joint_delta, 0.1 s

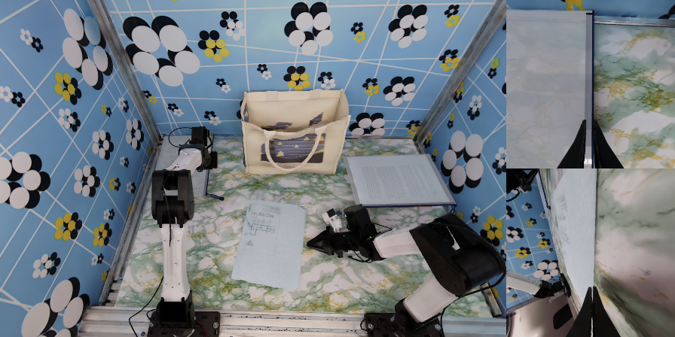R joints 23 96 25 20 -44 50, 238 -78 22, 15 81 -56, -11 -55 -83, 0. L joints 0 140 111 -30 -1 -1, 590 305 20, 51 1 -86, 1 -100 0, 9. Camera -120 77 893, 61 4 -79, 1 -100 -4

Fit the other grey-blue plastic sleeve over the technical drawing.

L500506495490505498491
